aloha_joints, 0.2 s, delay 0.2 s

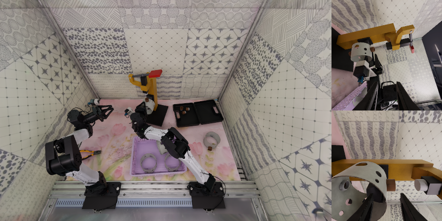R joints 53 140 106 38 61 -94, 490 93 203, 99 -16 1, -1 2 100, 46. L joints 20 94 49 57 76 -90, 399 284 280, 56 -82 7, -19 -5 98, 32. Camera -118 -60 895, 63 -1 -78, 0 -100 1
[0.357, 1.633, 0.855, 0.995, 1.330, -1.576, 0.35, 0.925, 2.446, 1.844, 0.664, 1.071, -1.641, 0.50]

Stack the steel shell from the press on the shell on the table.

[0.357, 1.633, 0.855, 0.995, 1.330, -1.576, 0.35, 0.920, 2.446, 1.844, 0.664, 1.071, -1.641, 0.50]
